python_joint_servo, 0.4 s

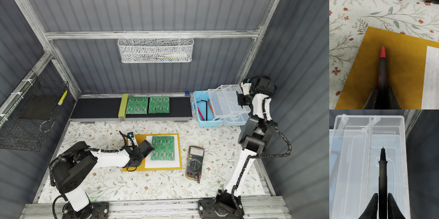R joints -28 133 122 -43 -17 -22, 548 -532 144, 63 1 -78, 1 -100 -1, 12. L joints -50 103 47 -14 -38 -59, 296 111 24, 64 18 -74, 27 -96 -1, 12. Camera -118 -56 891, 63 -1 -78, -3 -100 -1
right.servo_j([-0.488, 2.322, 2.129, -0.751, -0.300, -0.389])
right.gripper.move(0.012)
left.servo_j([-0.874, 1.794, 0.827, -0.247, -0.658, -1.029])
left.gripper.move(0.012)

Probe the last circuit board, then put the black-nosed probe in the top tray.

right.servo_j([-0.490, 2.331, 2.123, -0.709, -0.304, -0.388])
right.gripper.move(0.000)
left.servo_j([-0.874, 1.794, 0.827, -0.249, -0.658, -1.029])
left.gripper.move(0.000)
